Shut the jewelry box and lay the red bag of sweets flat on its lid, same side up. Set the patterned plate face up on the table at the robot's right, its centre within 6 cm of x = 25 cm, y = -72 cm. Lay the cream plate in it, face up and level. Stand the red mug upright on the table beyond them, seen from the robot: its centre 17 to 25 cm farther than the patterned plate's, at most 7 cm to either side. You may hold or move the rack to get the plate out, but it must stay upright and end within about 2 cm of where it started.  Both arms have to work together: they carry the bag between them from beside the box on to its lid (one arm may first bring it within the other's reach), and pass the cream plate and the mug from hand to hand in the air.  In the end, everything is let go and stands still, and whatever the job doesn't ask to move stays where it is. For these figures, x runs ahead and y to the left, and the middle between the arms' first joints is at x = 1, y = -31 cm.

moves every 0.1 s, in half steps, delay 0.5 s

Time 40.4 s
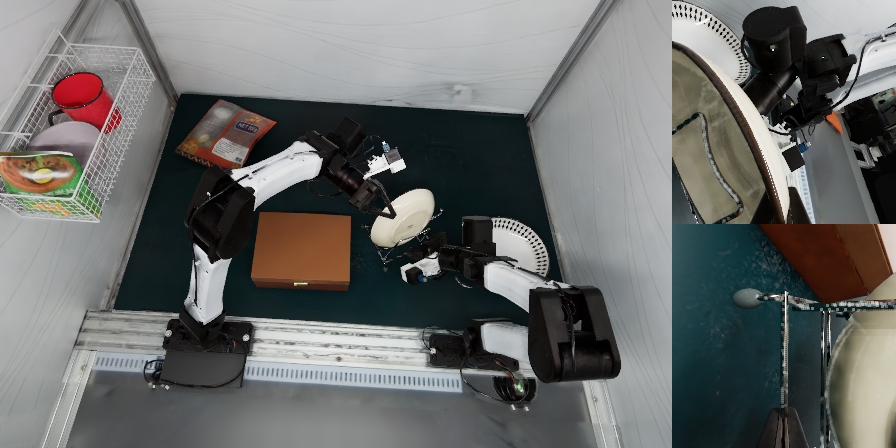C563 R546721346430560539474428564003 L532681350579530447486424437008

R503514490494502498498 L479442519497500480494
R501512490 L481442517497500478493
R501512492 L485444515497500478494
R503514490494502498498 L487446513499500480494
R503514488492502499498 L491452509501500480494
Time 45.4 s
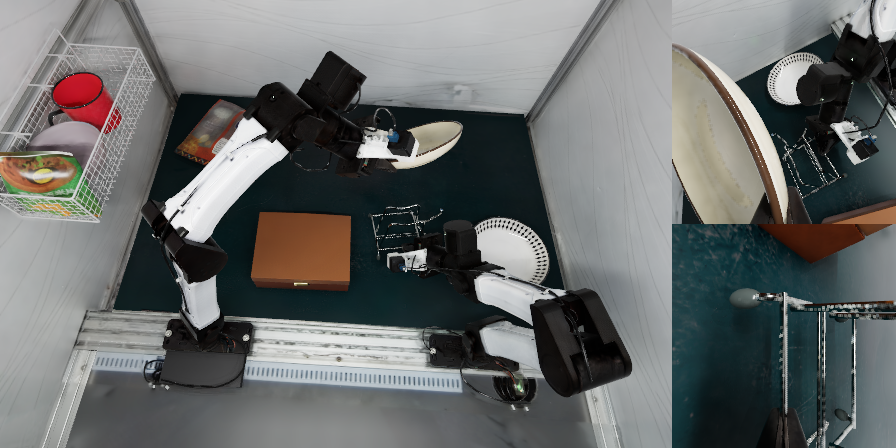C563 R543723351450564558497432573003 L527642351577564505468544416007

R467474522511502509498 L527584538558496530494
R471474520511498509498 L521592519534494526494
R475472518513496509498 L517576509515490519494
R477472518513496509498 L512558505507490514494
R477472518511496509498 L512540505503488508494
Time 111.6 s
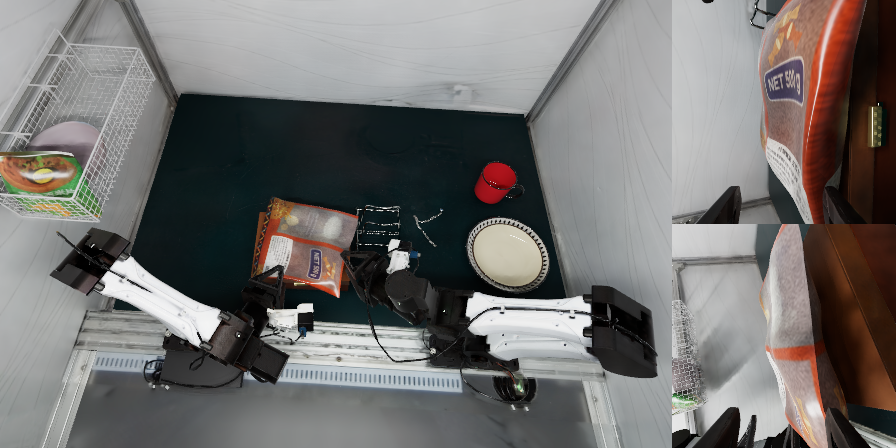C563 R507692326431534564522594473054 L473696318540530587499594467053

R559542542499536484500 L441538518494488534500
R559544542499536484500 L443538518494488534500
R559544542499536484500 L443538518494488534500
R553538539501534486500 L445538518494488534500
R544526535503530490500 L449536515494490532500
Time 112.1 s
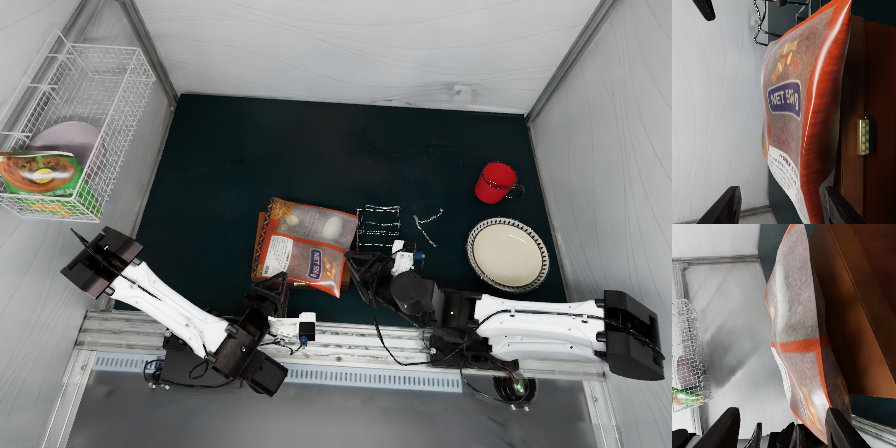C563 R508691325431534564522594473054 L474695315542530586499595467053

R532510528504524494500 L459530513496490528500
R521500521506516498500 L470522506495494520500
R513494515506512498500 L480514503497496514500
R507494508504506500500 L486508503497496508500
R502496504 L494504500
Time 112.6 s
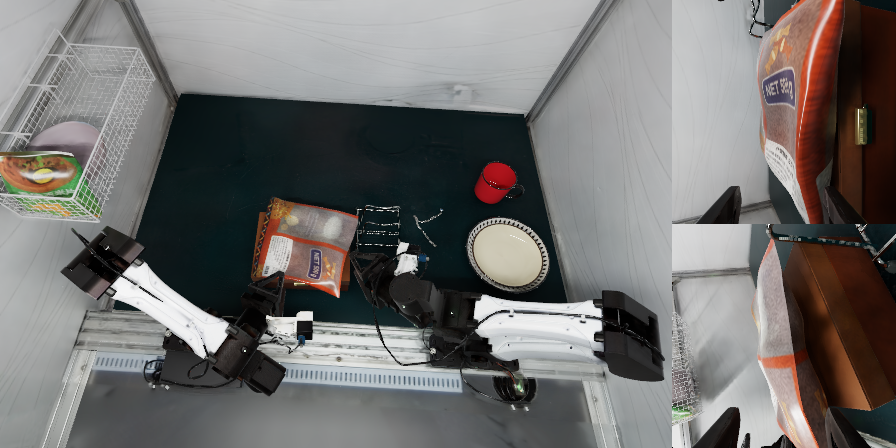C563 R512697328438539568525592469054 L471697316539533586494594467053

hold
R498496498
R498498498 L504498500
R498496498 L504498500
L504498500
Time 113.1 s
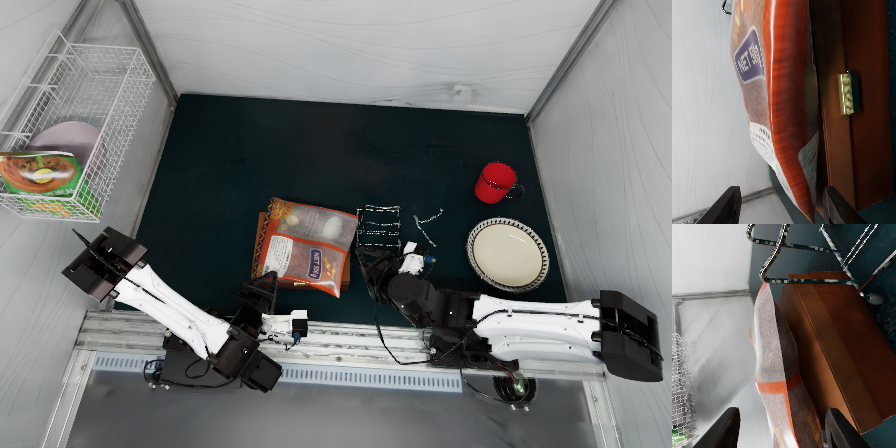C563 R515697330445539574524592469054 L467700317532538587487593465053

L504498500
L504498500
L504498500
L504498500
L504498500
L502496500
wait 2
L502496500
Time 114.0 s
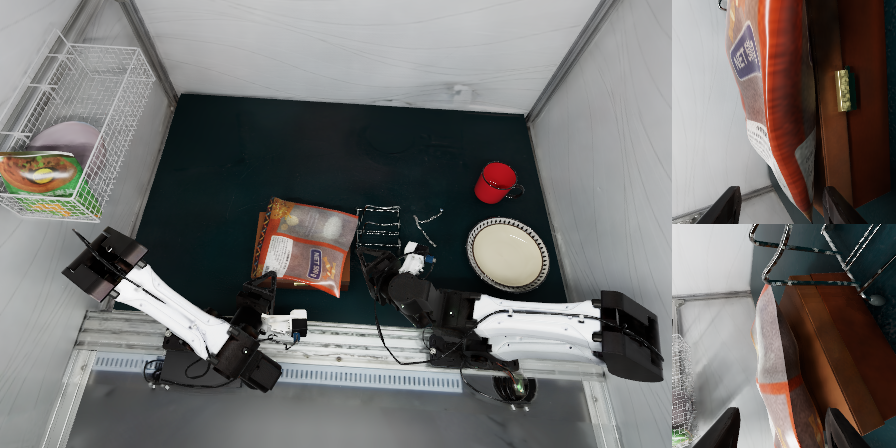C563 R515697331445538574523592469054 L466700317532538587487592464053

hold
hold
hold
hold
hold
hold
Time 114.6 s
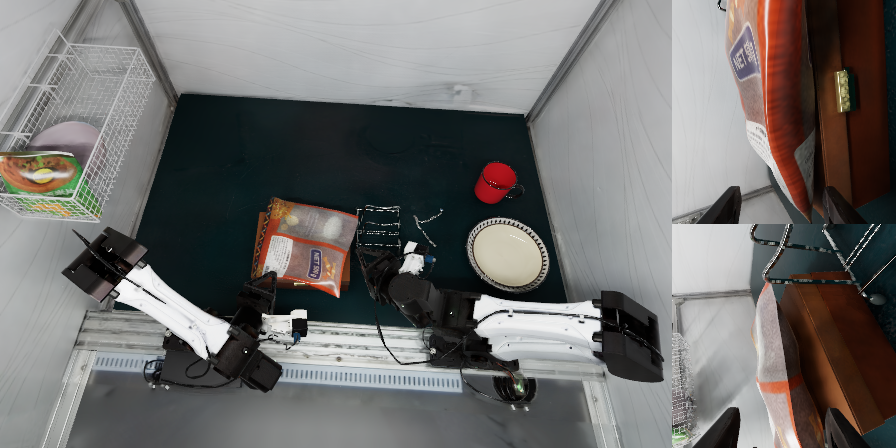C563 R515697330444539573524592470054 L467700317532538587487592464053

hold
hold
hold
hold
hold
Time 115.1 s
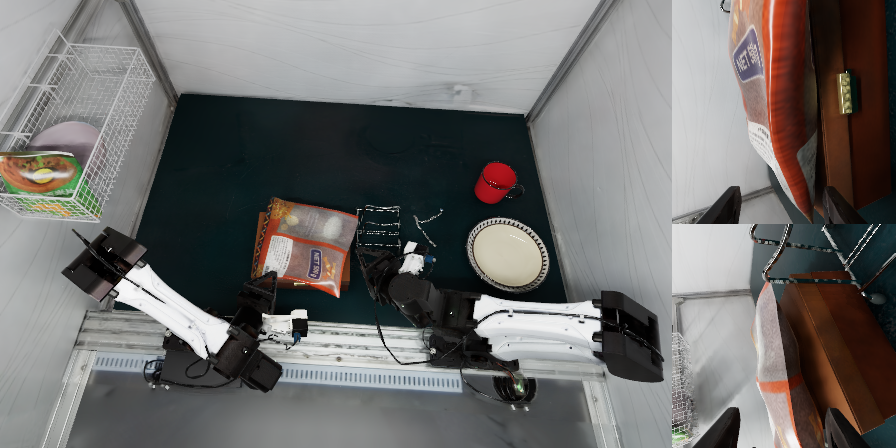C563 R515697330444539573524592470054 L467700317533538587487593464053

done
